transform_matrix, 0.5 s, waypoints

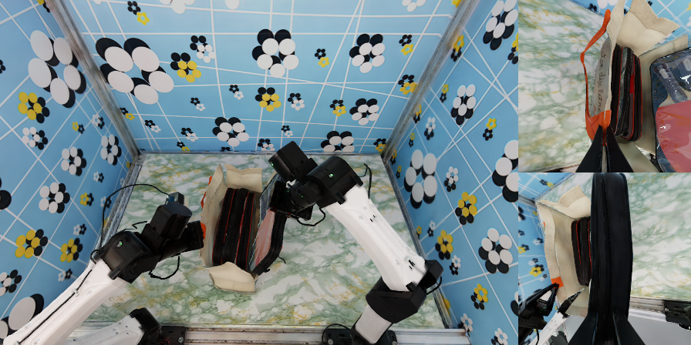R 259 -61 322, 30 29 -91, -16 -92 -35, 14. L 227 159 243, 59 -28 -76, 4 -93 37, 4. Camera -101 -17 914, 63 1 -78, 2 -100 -1
right matrix: 0.939 -0.164 0.301 0.259 -0.254 -0.923 0.290 -0.061 0.230 -0.349 -0.908 0.322; gripper: 0.014
left matrix: 0.808 0.041 0.588 0.227 0.249 -0.928 -0.277 0.159 0.534 0.370 -0.760 0.243; gripper: 0.004

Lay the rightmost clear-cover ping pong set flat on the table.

right matrix: 0.903 -0.123 0.412 0.265 -0.385 -0.660 0.645 -0.100 0.193 -0.741 -0.643 0.364; gripper: 0.000
left matrix: 0.808 0.038 0.588 0.227 0.245 -0.929 -0.277 0.159 0.536 0.367 -0.760 0.243; gripper: 0.000
